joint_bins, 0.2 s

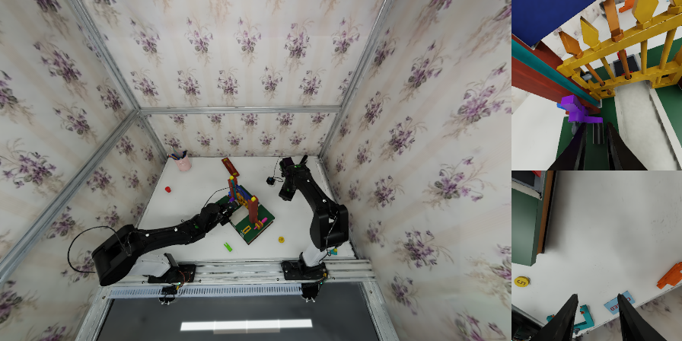R joints 12 96 83 -69 4 -50, 327 -243 144, 17 -2 -99, 87 -47 16, 45. L joints -47 79 28 21 -11 24, 282 52 106, 72 -49 -49, -69 -58 -44, 22. Camera -128 -71 883, 65 -1 -76, -2 -100 0

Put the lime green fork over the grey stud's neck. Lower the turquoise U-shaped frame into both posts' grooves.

122 124 119 130 133 117 140 127 119 130 117 128 127 124
